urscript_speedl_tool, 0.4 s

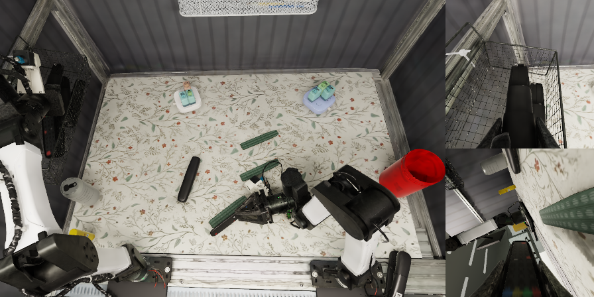R 4 807 158, -96 14 -23, 21 93 -30, 35. L -483 516 427, -22 47 85, 96 24 12, 33. Camera 868, -6 90 43, 100 6 0

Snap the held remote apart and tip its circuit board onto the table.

speedl(in_tool([0.003, 0.004, -0.001, -0.01, 0.01, 0.01]), a=5) # right
rq_move(255) # right
speedl(in_tool([-0.001, 0.002, 0.001, 0.00, 0.00, 0.00]), a=5) # left
rq_move(255) # left
